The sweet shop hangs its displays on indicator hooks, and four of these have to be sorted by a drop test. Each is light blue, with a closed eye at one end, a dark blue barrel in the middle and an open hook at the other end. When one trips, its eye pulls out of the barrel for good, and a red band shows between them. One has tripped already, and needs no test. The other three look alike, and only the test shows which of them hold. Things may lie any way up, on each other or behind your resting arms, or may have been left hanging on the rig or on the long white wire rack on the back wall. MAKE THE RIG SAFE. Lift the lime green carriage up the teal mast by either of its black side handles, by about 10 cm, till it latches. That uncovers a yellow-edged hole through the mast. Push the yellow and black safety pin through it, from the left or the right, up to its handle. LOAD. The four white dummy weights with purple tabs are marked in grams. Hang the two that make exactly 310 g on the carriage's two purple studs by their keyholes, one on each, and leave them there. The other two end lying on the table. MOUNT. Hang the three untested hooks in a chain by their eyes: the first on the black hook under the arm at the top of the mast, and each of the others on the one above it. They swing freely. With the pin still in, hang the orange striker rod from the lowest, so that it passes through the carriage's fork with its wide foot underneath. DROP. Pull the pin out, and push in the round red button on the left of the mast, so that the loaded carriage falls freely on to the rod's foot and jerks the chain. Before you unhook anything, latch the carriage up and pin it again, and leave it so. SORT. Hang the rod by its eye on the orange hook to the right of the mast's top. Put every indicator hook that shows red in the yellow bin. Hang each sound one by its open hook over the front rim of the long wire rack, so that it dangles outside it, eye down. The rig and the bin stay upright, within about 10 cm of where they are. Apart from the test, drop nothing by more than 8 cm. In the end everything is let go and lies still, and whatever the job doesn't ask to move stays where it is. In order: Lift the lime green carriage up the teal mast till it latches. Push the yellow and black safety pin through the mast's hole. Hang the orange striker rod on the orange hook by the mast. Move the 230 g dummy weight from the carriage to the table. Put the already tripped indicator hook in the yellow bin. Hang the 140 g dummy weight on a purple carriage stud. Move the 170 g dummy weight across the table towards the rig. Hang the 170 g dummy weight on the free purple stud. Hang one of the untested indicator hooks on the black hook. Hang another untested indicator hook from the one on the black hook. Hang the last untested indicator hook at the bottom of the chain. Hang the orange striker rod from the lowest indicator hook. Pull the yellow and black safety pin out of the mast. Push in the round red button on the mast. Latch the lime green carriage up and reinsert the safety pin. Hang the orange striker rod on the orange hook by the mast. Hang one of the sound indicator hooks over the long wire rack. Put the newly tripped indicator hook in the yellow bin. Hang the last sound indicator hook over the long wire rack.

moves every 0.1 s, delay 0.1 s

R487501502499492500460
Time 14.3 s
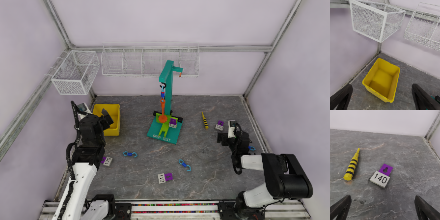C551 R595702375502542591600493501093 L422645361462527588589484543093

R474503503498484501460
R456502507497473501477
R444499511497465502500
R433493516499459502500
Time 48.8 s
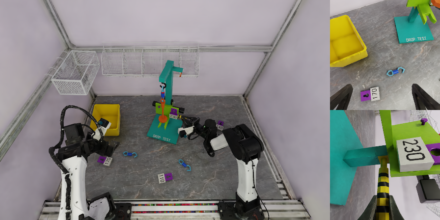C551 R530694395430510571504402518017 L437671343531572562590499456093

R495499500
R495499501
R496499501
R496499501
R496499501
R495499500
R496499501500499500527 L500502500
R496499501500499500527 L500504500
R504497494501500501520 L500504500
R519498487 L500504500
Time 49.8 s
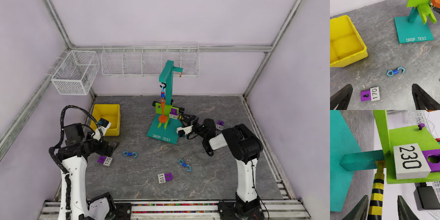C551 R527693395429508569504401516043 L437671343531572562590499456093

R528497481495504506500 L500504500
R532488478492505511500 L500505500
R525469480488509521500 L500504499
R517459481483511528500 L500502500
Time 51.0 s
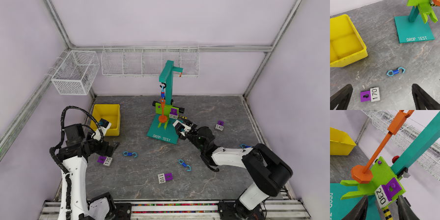C551 R514665372439503579568450554043 L437672343531572562590499456093

R484459499476514531500
R487465502478513528500
R495473506482511523500
R499478507486509520500
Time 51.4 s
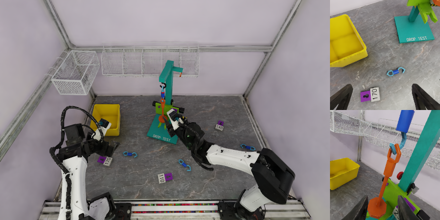C551 R504652370445502584582483554043 L437672343531572562590499456093

R503485508490507514500
R503490508494505509500
R504495507496504505500
R505499505498503502500
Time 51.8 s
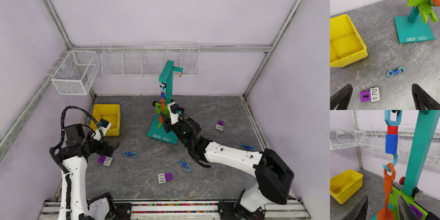C551 R503647371448501586586498552043 L436672343531572562590499456093

R506501504
R506499504
R506499504
R506499504
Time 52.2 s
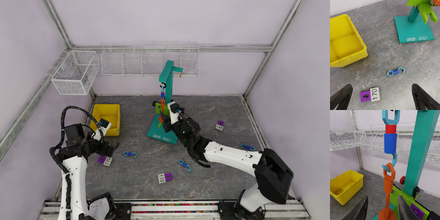C551 R503647371449502586586499551043 L436672343531572562590499456093

R506498503
R505498503
R504498502
R503498501
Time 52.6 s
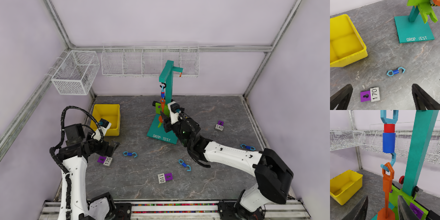C551 R503647372449502586586499551043 L436672343531572562590499456093

R502498500
R502498500
R502498500
R502498500
R502498500
R502498500
R501499500
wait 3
R500498507501502500500
R499497514501504500500
R499497515501504500500
R495500516501503500500
R492508515
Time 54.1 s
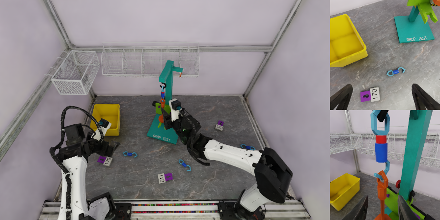C551 R504644375453499588588500547043 L436672343531572562590499456093

R491510514
R492507511
R492505509
R491504510
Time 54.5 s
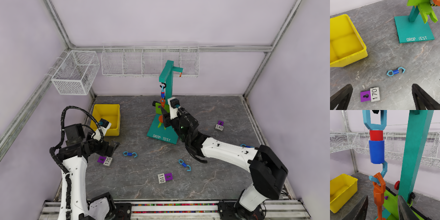C551 R503645378454500589589499546043 L436672343531572562590499456093

R490506511
R490507511
R491508508
R492507506
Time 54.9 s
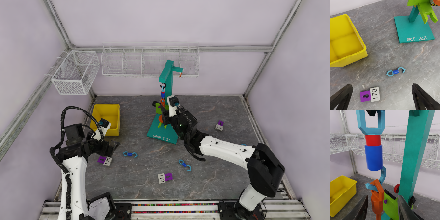C551 R503645380455499589589500545043 L436672343531572562590499456093

R492508504
R493508503
R493509503
R493509503
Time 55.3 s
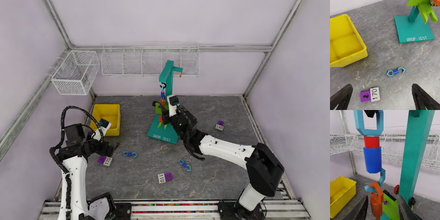C551 R502645381455499589589500545043 L436672343531572562590499456093

R493507503
R495503501
R497499500
R499499499
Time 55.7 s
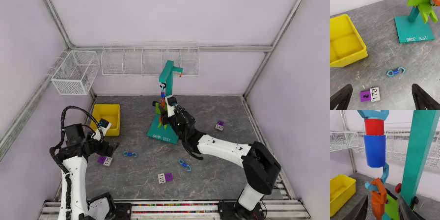C551 R501647381454501589589499546043 L436672343531572562590499456093

hold
hold
R500499499500501500465
R500499500500501500465
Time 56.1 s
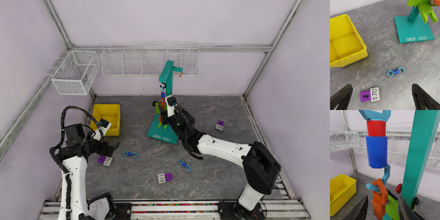C551 R501647381454501589589499546036 L436672343531572562590499456093

R500499500500501500481
R500499500500500500493
R500499499500500500493
R500499500500500500493
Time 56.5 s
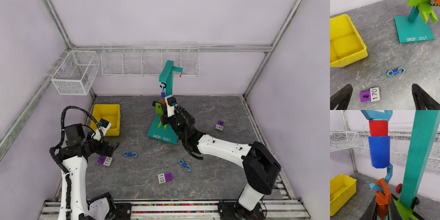C551 R501647381454501589589498547015 L436672343531572562590499456093

hold
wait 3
R499502497493500503490
R497505495487500505490
R498503494484500506490
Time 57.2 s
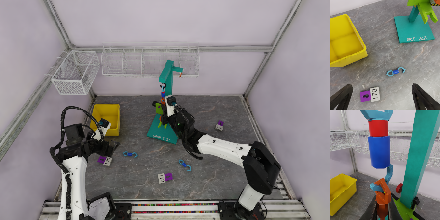C551 R500647382454503588589501546015 L436672343531572562590499456093

R500500493484500505490
R502496492489500504490
R502492491493500503490
R502489490497500503490
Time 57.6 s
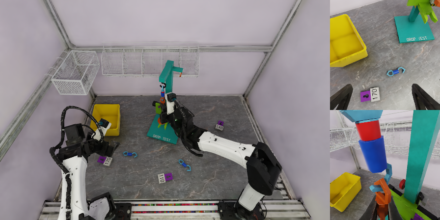C551 R500647381454511588589509546015 L436672343531572562590499456093

R501487490499500503490
R502486490
R503484491500501503490
R503483490500502503490
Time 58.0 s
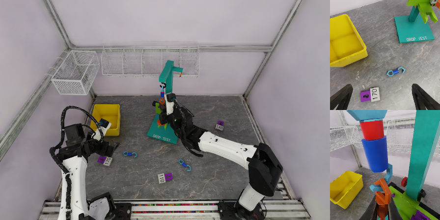C551 R499647380453514587588510546015 L436672343531572562590499456093

R503481490501502503490
R503481488501502504490
R503481487502502504490
R502482483502502504490
